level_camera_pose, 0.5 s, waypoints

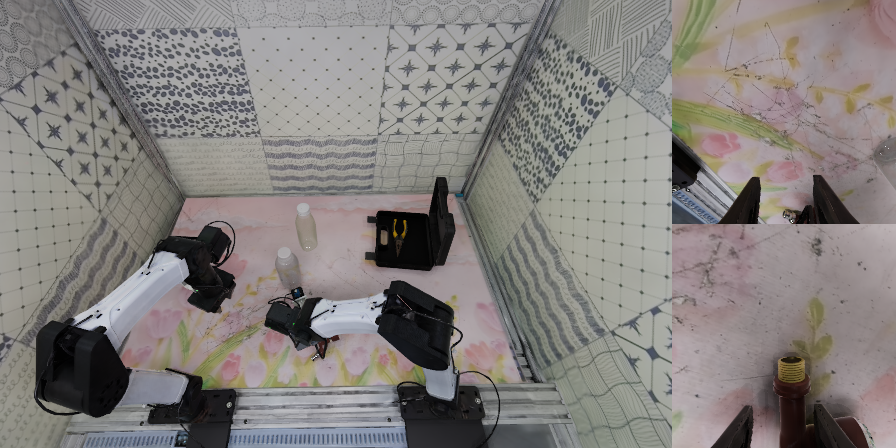R -75 848 308, -2 94 35, 92 -12 37, 41. L -311 747 345, 1 100 1, 42 -1 91, 36. Camera 879, -1 77 63, 100 1 0
R481712327498594535592488537041 L422687336501600501542499591036

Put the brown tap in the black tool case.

R484716327502594533592485537040 L422687336501600501541499591037
